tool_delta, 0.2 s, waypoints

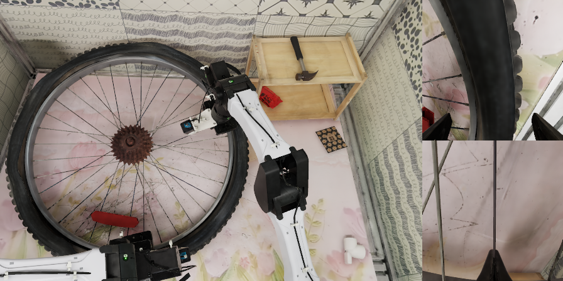R 40 790 480, -16 97 18, -40 -23 89, 3. L -132 819 95, 1 97 24, 21 23 -95, 92. Camera 881, 3 88 47, 100 -4 0

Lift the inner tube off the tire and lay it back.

R500500500500500500497 L500501502500498501460
